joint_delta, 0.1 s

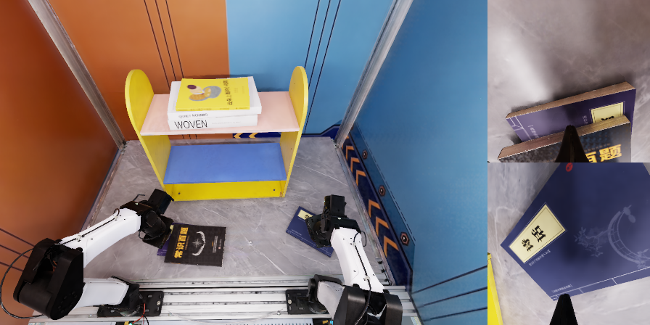R joints -11 60 33 -43 -10 65, 218 -318 60, 37 10 -92, -89 -25 -38, 0. L joints -20 78 42 -48 0 -89, 210 229 35, 9 -3 -100, 93 -35 10, 0. Camera -128 -65 873, 64 0 -77, -1 -100 0

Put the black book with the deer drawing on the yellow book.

R500500500500500500501 L500514497438501495500
